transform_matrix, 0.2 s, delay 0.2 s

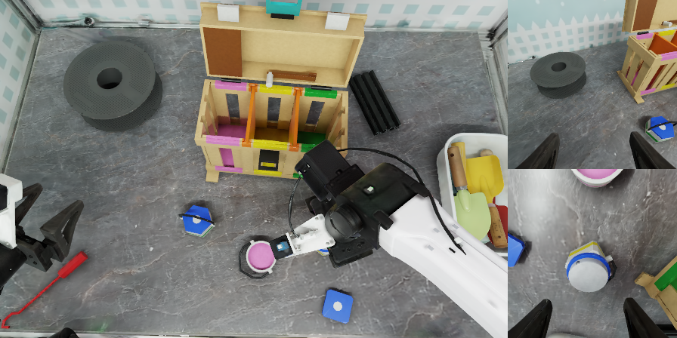R 230 -128 97, 2 0 -100, 92 38 2, 71. L 245 311 205, 86 -31 -41, -34 -94 0, 66. Camera 122 1 729, 33 2 -94, 3 -100 -1
right matrix: -0.382 0.924 0.015 0.230 0.924 0.382 0.003 -0.128 -0.003 0.015 -1.000 0.097; gripper: 0.071
left matrix: 0.383 -0.341 0.858 0.245 -0.141 -0.940 -0.311 0.311 0.913 -0.002 -0.408 0.205; gripper: 0.066

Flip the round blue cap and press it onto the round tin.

right matrix: -0.381 0.925 0.005 0.230 0.925 0.381 0.000 -0.128 -0.002 0.005 -1.000 0.094; gripper: 0.072
left matrix: 0.381 -0.342 0.859 0.245 -0.142 -0.940 -0.311 0.311 0.914 -0.003 -0.407 0.205
